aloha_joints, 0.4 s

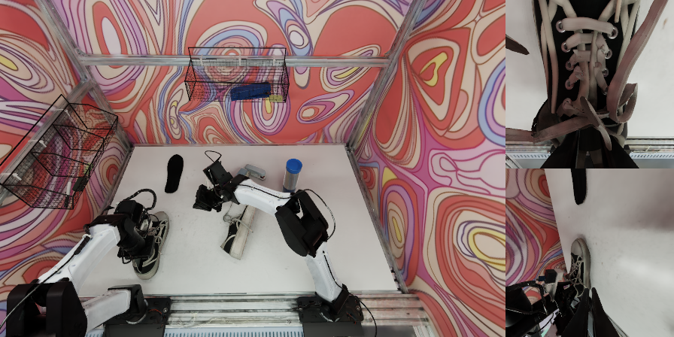R joints 46 122 96 -24 -29 60, 319 146 119, 3 73 -68, -5 -68 -73, 3. L joints 2 67 37 -59 -1 0, 163 311 56, 1 0 -100, 4 -100 0, 24. Camera -118 -57 873, 63 -1 -78, -1 -100 0
[0.034, 1.166, 0.649, -1.037, -0.012, 0.000, 0.26, 0.797, 2.135, 1.667, -0.418, -0.504, 1.049, 0.03]

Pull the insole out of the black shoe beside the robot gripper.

[0.060, 1.178, 0.604, -1.003, -0.015, 0.050, 0.49, 0.797, 2.135, 1.667, -0.419, -0.504, 1.049, 0.03]
